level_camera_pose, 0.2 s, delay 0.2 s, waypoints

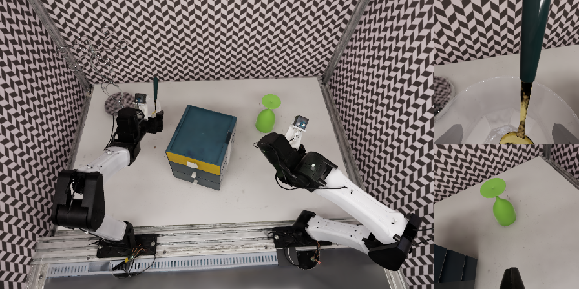R 207 709 423, 14 54 83, 93 21 -29, 0. L -246 804 601, 17 38 91, 98 -1 -18, 79. Camera 971, 0 87 50, 100 0 0
R552677356514554583593521471000 L438701400517538591598499482079

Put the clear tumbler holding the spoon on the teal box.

R552677356515554583593521470001 L450673391533538587593500465073
